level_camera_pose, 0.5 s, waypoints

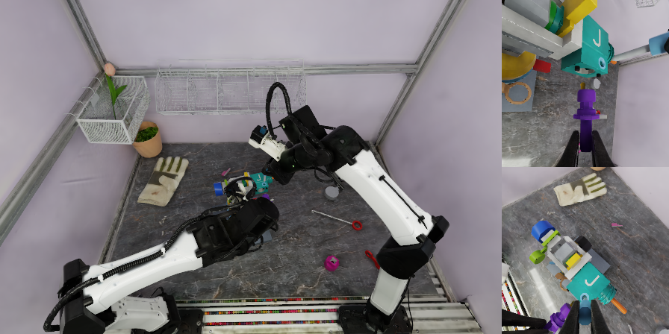R 44 533 426, -55 77 33, 52 1 85, 13. L 46 605 343, 38 57 72, 67 -71 21, 10. Camera 878, 0 77 63, 100 0 0
R511633357445577533552501585013 L511651336538557572567429521010

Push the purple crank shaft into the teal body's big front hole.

R511633356445577533552500586010 L511651336538557573567429521000
